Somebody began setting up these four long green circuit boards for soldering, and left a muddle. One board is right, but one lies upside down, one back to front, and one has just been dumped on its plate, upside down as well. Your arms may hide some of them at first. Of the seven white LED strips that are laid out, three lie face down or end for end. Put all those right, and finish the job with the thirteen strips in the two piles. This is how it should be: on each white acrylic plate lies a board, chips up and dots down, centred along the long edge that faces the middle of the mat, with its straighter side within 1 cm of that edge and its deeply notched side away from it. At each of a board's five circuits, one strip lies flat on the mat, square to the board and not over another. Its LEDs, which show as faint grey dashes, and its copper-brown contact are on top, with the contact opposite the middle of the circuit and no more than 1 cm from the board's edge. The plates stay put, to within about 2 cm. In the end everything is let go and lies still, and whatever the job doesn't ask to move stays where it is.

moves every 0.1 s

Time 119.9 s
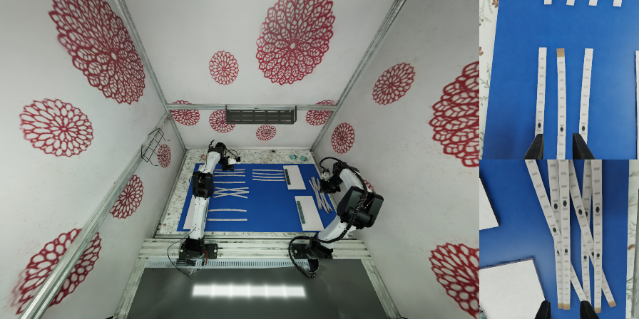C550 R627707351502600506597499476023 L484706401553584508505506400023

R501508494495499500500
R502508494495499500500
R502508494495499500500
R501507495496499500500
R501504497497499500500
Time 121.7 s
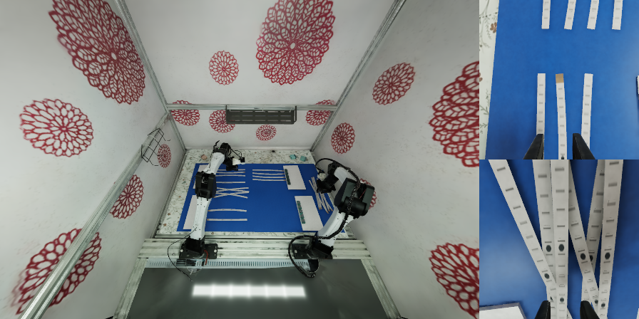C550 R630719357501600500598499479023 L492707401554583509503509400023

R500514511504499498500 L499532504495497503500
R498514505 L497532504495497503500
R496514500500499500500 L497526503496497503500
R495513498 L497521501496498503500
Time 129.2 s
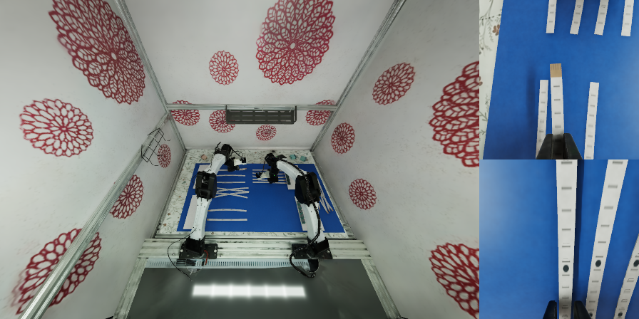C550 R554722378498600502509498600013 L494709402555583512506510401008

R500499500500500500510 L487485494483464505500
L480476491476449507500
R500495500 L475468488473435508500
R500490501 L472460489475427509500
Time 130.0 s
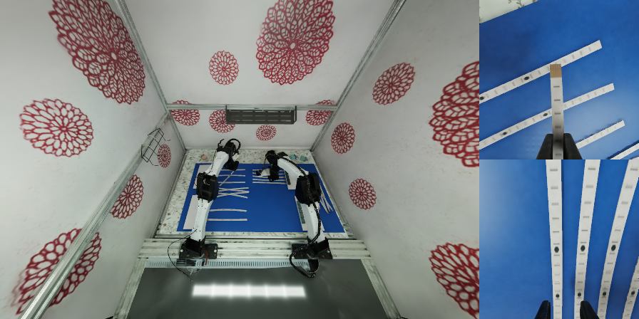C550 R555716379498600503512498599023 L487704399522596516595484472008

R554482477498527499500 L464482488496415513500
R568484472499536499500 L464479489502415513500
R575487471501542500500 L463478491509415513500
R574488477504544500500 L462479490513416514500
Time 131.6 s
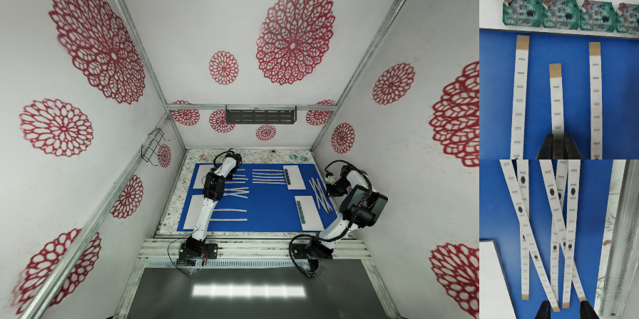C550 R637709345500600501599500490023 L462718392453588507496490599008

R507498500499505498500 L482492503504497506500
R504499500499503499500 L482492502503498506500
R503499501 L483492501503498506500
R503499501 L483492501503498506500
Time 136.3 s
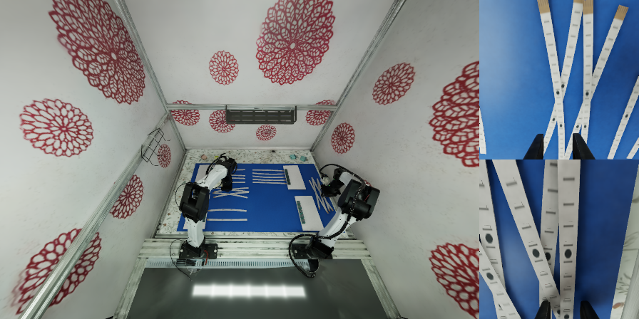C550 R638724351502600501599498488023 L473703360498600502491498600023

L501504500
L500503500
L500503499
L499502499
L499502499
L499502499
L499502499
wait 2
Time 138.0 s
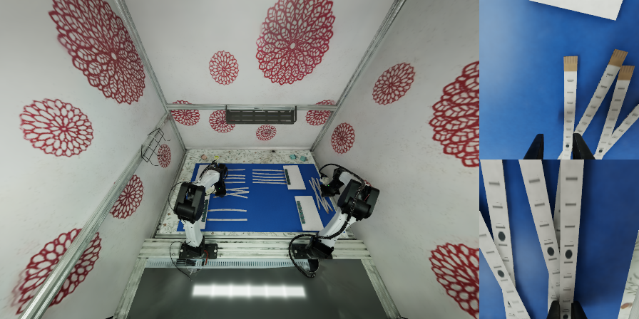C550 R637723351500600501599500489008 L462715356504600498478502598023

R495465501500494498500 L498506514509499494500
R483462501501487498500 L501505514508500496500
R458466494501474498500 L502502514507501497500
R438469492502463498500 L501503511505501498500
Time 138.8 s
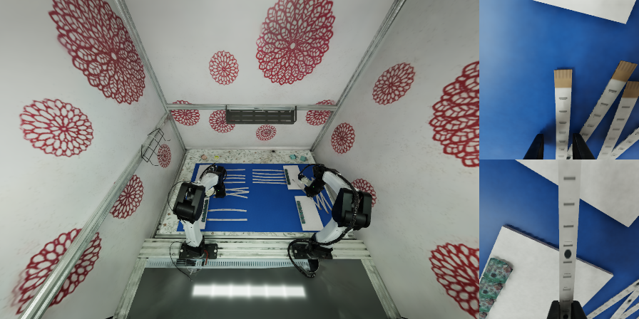C550 R604713345500600500587500549008 L462719357507600503477498597023

R424490491503452500500 L498501504
R423490492503452501500 L498501504
R423492493504453502500 L498501503
R422494492504453502500 L498501503
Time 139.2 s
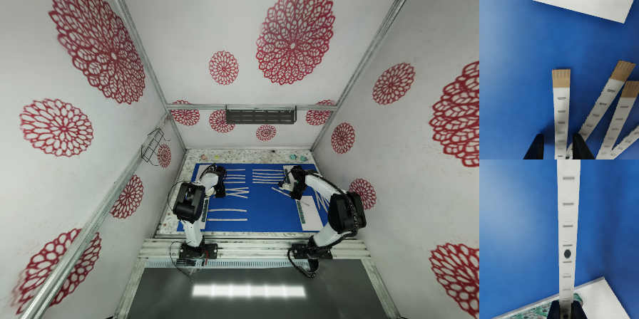C550 R580713342501600500551500586008 L462719357508600504477498597023

R430498492503457503500 L498501503
R437501495503461503500 L499501503
R461508500502474503500 L499500502
R480513504502484502500 L499500502
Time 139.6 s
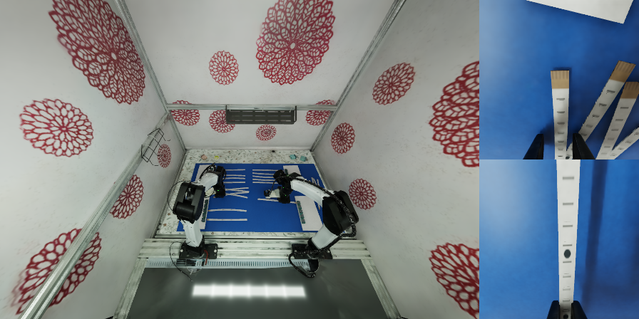C550 R562716338500600500515500599008 L462720357509600503478499597023

R496513508503493503500 L499500502
R503515507503496502500 L499500502
R505513507502497502500 L499500502
R505511508502498502500 L500500502
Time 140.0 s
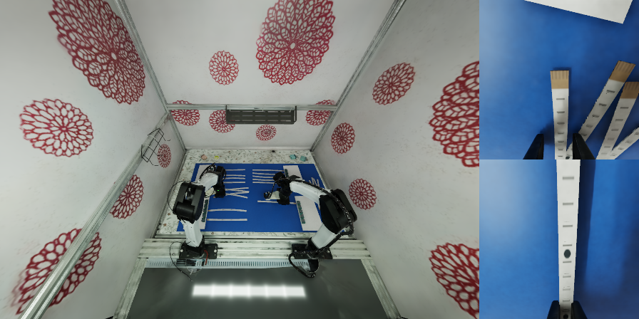C550 R563721338499600500512500599008 L462720357509600503478499598023

R503507507502498502500 L500500502
R502504506502498502500 L499500502
R500501506 L499500502
R500499505 L500500502
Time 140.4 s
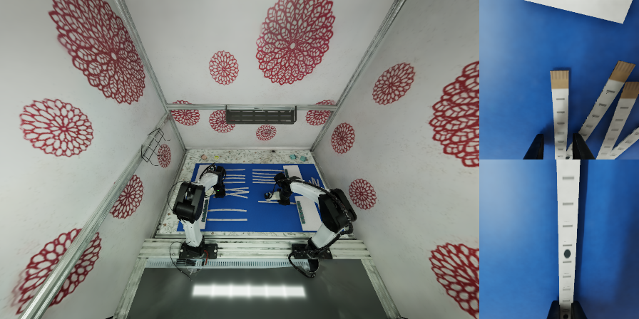C550 R564723339499600501511499599008 L462720357509600503478499598023

R499498505 L500500502
R500498504 L500500502
R500498503 L500500502
R500498503
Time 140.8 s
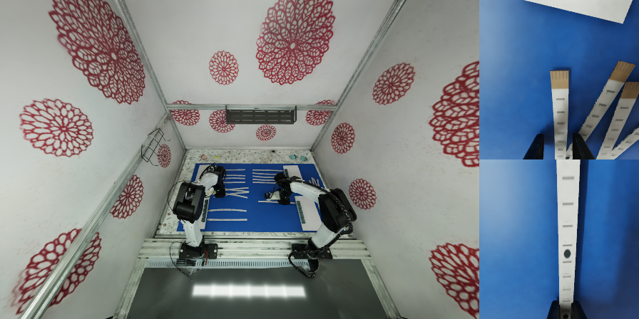C550 R565723340498600502511499599008 L462720357509600503478499598023

R499498503
R498498502
R498498502
R498498502
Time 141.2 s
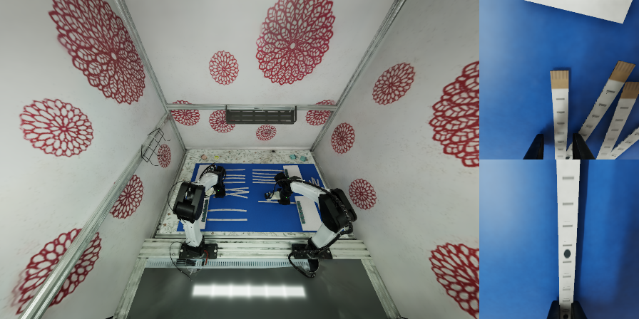C550 R565723340498600501510499599008 L462720357509600503478499598023

R499498502
R499498503
R499498503
R499498502
hold
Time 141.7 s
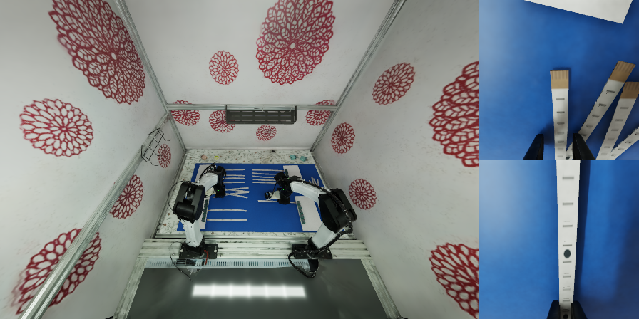C550 R564723340497600502510498599008 L462720357509600503478499598023

hold
hold
R501500499 L499500500500500501490
R502500499 L499500500500500501490
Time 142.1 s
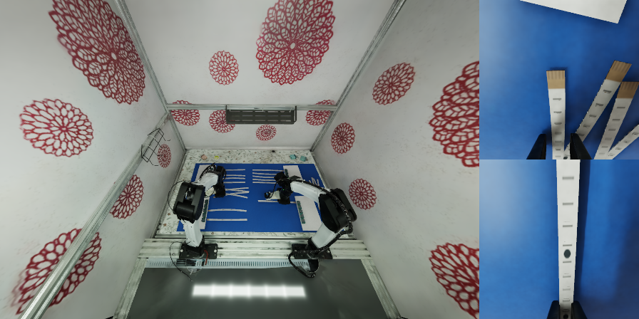C550 R564723340497600502510498599008 L462720358509600504478498598019

R503500499 L500500500500500500489
R503500499 L500500498499500500494
R503500499 L501495497
R502500498 L501491496
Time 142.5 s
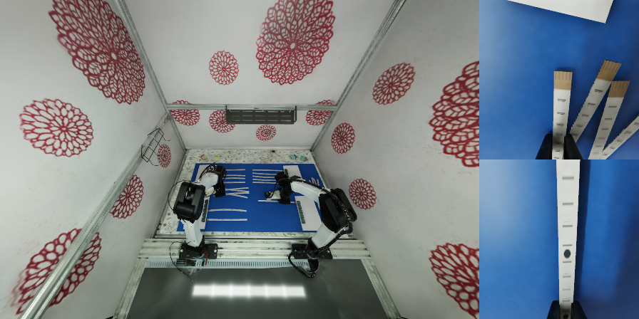C550 R565723341497600502511498599008 L462720359508600505478497597009

R501500498 L501480497
R501500498 L502471498
R501500498 L503465484499502499500
R501500498 L504462468498505499500
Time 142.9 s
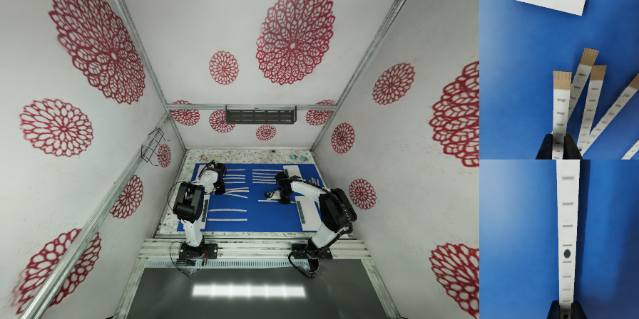C550 R565723341497600502510498599008 L462714360507600506478496597009

R501500498 L502467439498508499500
R501500498 L500473418497511499500
R501500498 L498489409496512499500
R501500498 L497499415496512499500
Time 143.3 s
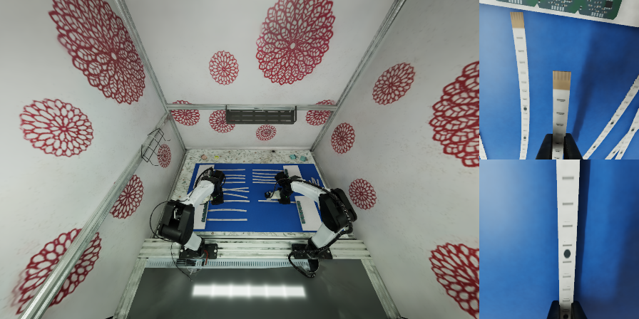C550 R565723341497600502510498599008 L461708339507600505486496599009

R501500498 L496510440497509498500
L495516461498506498500
L496518481499504498500
L497517492500503497500
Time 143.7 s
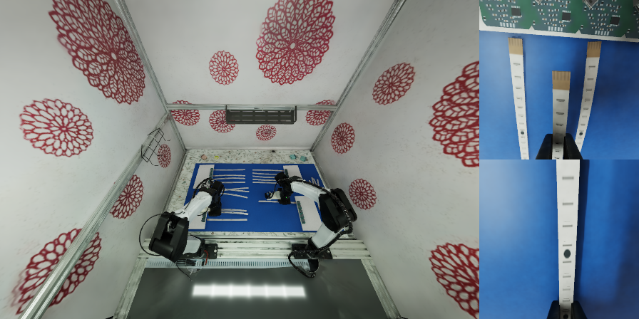C550 R565723340498600502510499599008 L459713327506600502491499600009

L497513497501502496500
L496512498501502497500
L498509496500503497500
L500507495500503497500
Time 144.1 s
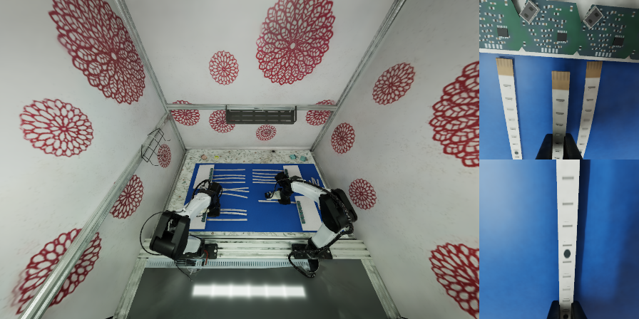C550 R565723340497600502510498599008 L457717327506600503491498600009

L501503495500502497500
L502502494499502497500
L502500493499502497500
L502500493499502497500
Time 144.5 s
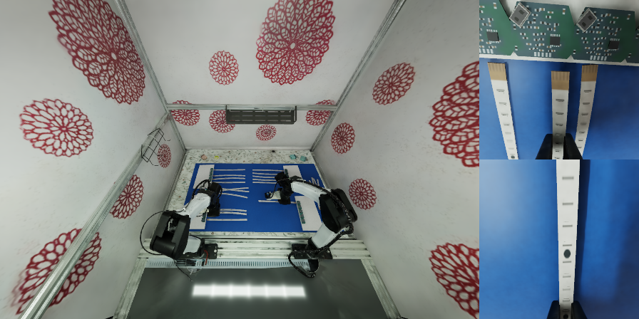C550 R565723340497600502510498599008 L457718328506600504492497600009

L502500493499502497500
L502500492498501497500
L503499493499501498500
L503498496
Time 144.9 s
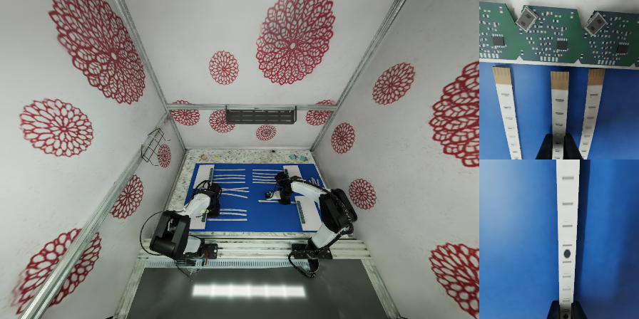C550 R565723340497600502510498599008 L457718327507600503492497600009

L502498497
L502499497
L501500497
L500500497
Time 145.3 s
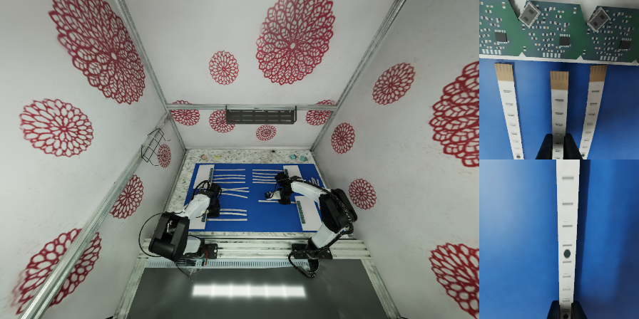C550 R565723340497600502510498599008 L457718327508600504492497600009

hold
hold
hold
hold
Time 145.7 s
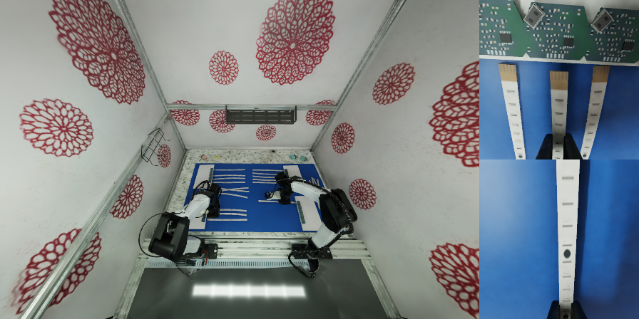C550 R565723340497600502510498599008 L457718326508600503492498600009

hold
R500500500500501500515 L500500501500500500515
R500500500500501500515 L500500501500500500515
R500500500500500500510 L500500501500500500510
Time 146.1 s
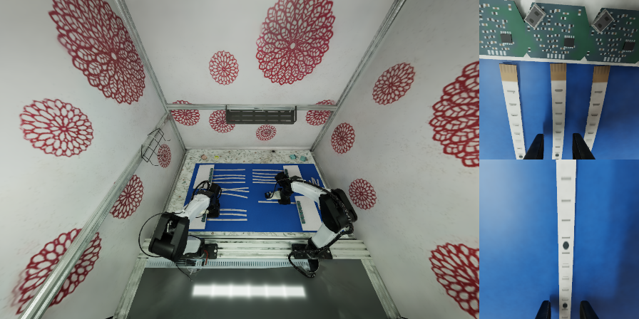C550 R565723340497600502510498599022 L457718326508600503492498600023

hold
R500496500 L500495501
R500491501 L501490501
R500481502 L502480504
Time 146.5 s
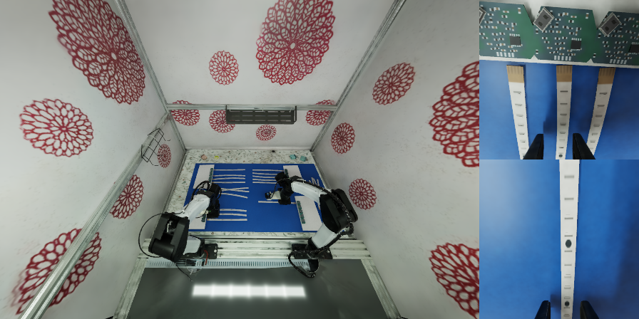C550 R565722340498600501510499599023 L457717325507600501492499600023

R500472504500501500500 L505470509501501499500
R514469506501510500500 L511468527502500500500
R530472505501518500500 L515472541501500502500
R556481501500532500500 L521481560499498504500
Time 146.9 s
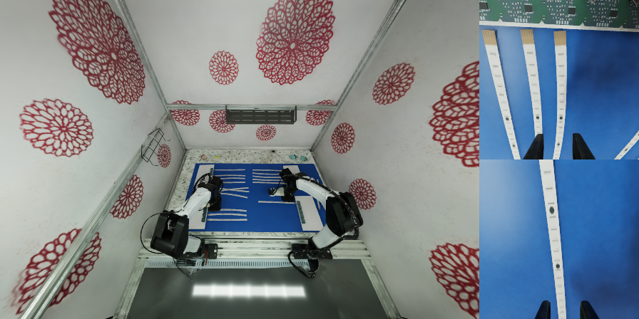C550 R571714341497600503522498598023 L461708335508600504494497600023

R571487500499541499500 L524489572498496506500
R579493499498547499500 L523492576499495507500
R580496497497548499500 L521493574500495508500
R580497497498548499500 L514494558500495508500
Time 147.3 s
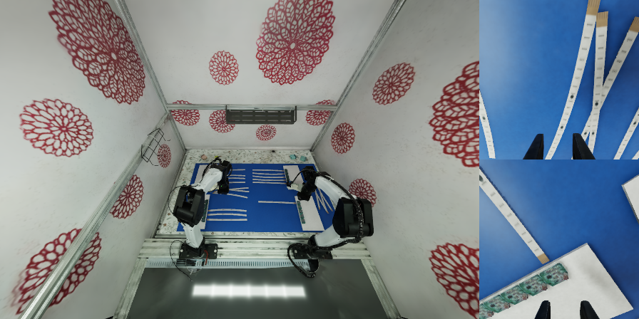C550 R596711341498600503566499575023 L470705360504600504492496600023

R580496499498548499500 L509495544499496507500
R576494502499546499500 L502498523497497506500
R573494506499544499500 L498500512497497505500
R559497505499536499500 L496502503497498505500
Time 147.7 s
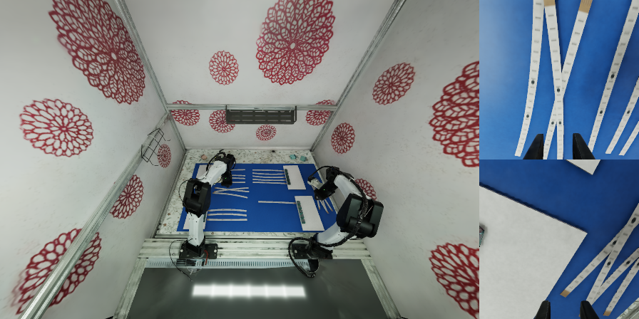C550 R620709340500600504594499534023 L473703369501600503490497599023

R547499504498530499500 L496503501498498504500
R527500503498519499500 L497503503499498503500
R515501504498512499500 L498503504500498503500
R507501504498506500500 L498504505
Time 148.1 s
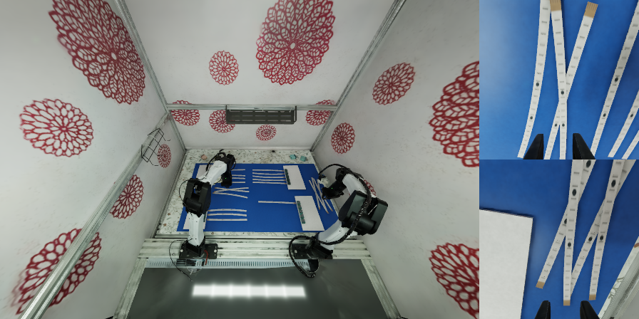C550 R629708340501600503599499514023 L472703368500600502490498599023

R505501504498504500500 L498503505
R503502505 L499503505
R503502504 L499502503
R503502504
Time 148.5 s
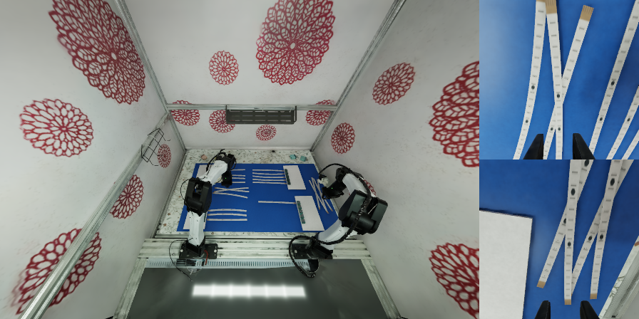C550 R629708340500600502599499513023 L472704369498600502489498599023

R503502504
R503502504
R502501503
R502500502
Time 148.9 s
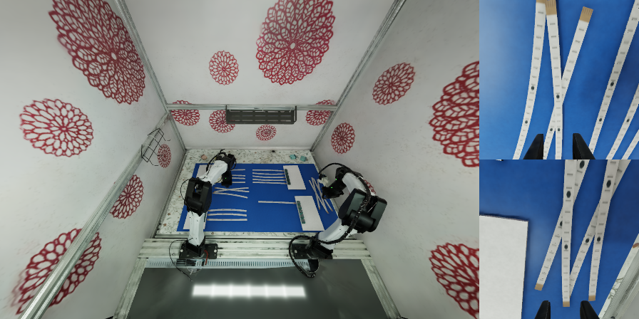C550 R630709341501600501599499511023 L472704369498600502488498599023

hold
hold
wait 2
R498504504 L496502500
R497508507500499500500 L492505500500499499500
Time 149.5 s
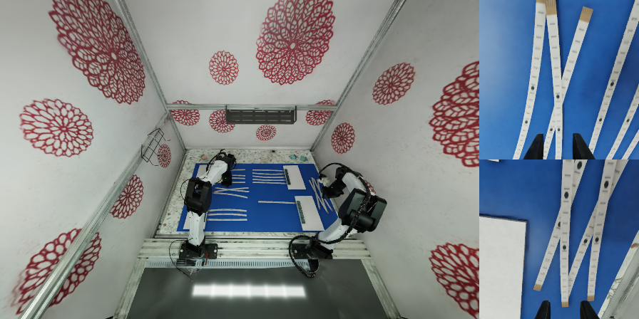C550 R630709341501600501599499511023 L472704369498600502488498599023

R498517513 L485511499500497499500
R498524519502500499500 L480517498500497499500
R499527521503500498500 L476520498500496499500
R501527520504501498500 L477517500502496499500
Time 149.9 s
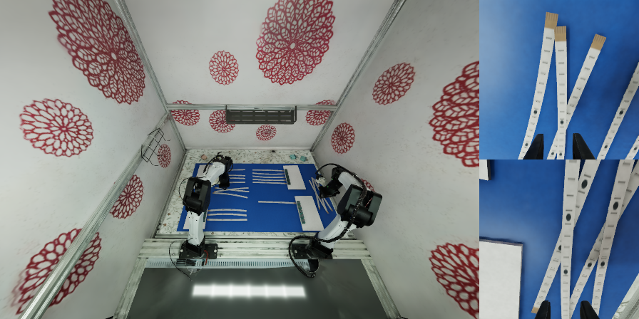C550 R629716346501600500599499511023 L466710367497600499484501599023

R501525514504501498500 L484515503504498498500
R501523508503501499500 L489513505505499498500
R499519502 L494511507506500498500
R498515500501500500500 L497510508506501498500
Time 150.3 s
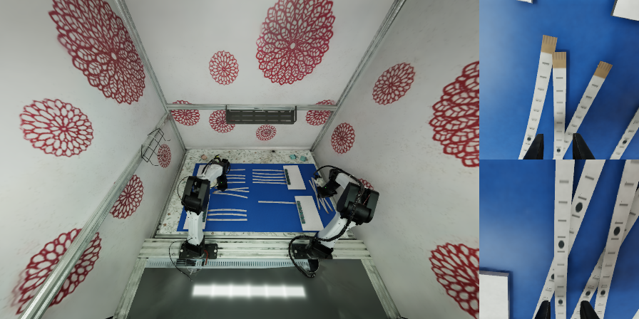C550 R630721348502600502599498510023 L463716368497600500482500598023

R497512498 L497509506505501498500
R497510498499499500500 L497508504504501499500
R497509498 L496508500502500499500
R496508498 L495508498
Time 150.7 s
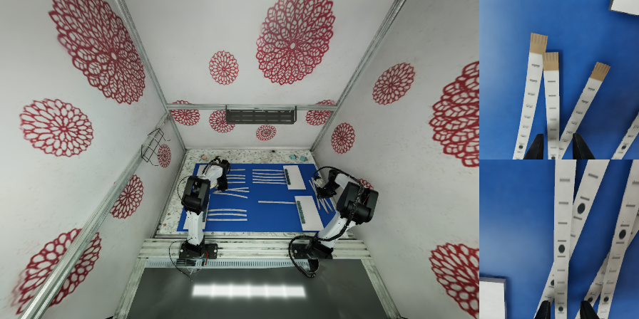C550 R630723348502600502599498510023 L463718369498600502482497598023

R497506498 L495507497500500500500
R497505499 L495506497
R497505498 L495504498
R497505498 L495504498
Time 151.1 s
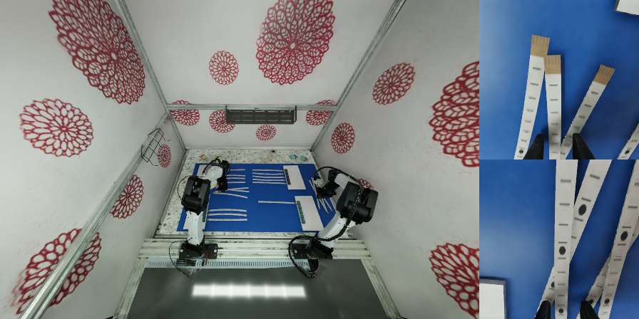C550 R630723348502600502599498510023 L463719368498600502482497598023

R497505498 L495504498
R498503499 L495504498
L495504498
L496502498
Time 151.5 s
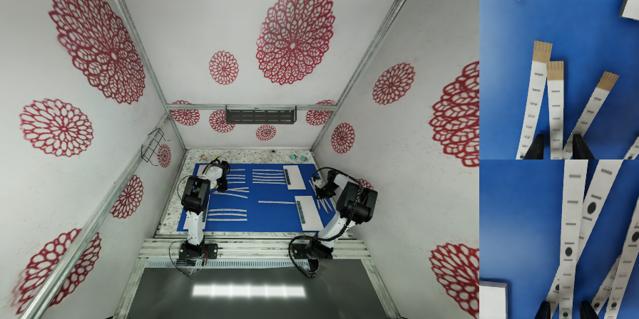C550 R629724347502600501599498511023 L463719368498600502482498598023

L497500499
L498500499
L498500499
L498500499
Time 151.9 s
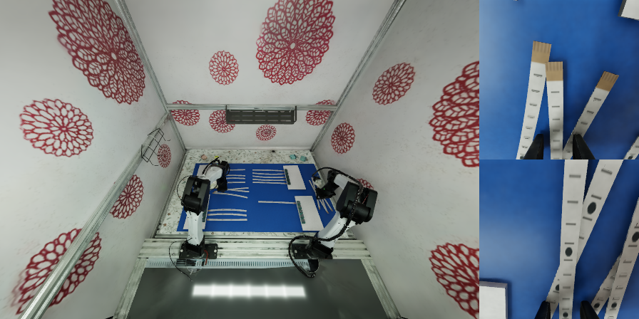C550 R629724347502600501599498511023 L463720368498600503482497598023

L498500499
L498500500
L498500499
L498500499
L498500499
L498500499
R499500500500500500490 L498500499499500501490
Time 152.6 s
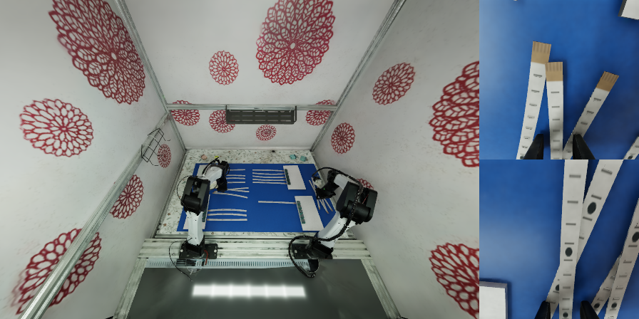C550 R629724347502600501599498511021 L463720368499600503482497598021

R499500500500500500490 L498500499499500501490
R501500500500500500488 L498500498499500501488
R503500500501501500493 L499500495498501501494
R504495501 L500496494497501501500
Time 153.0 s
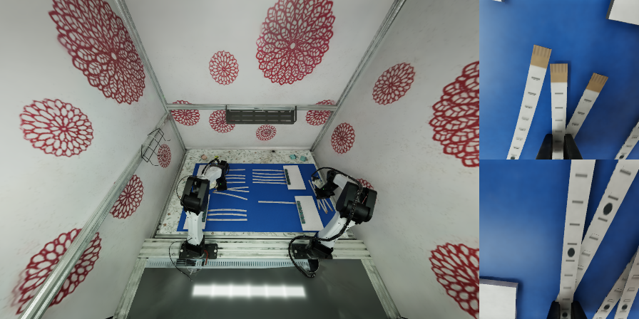C550 R628724347500600501599500512008 L462719369499600505482495598009

R504491502 L500491495497501501500
R503480503 L501481496497501501500
R503470504 L502472498
R492463503501493499500 L507464496501502498500
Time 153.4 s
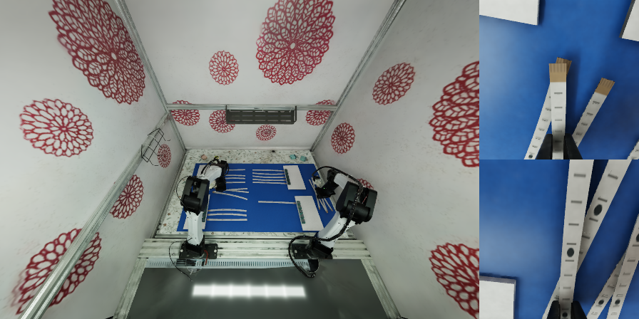C550 R629722348501600501599499512008 L460717366495600498482501598009

R478460498501487499500 L510460489504504497500
R452464487500474500500 L511464464504507496500
R431470481500462500500 L511471443504510496500
R418480474499455501500 L511487435503511497500
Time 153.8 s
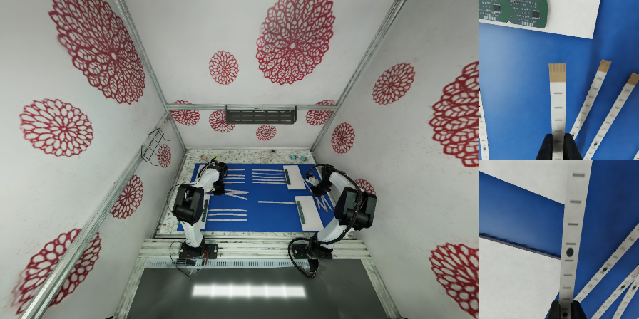C550 R618715347503600504595496531008 L459709355495600499485501599009

R416486472498453501500 L511499443504511496500
R419489474498453501500 L508510470505508496500
R419491475499453501500 L506515493506505495500
R420493475499453501500 L507515511507503494500
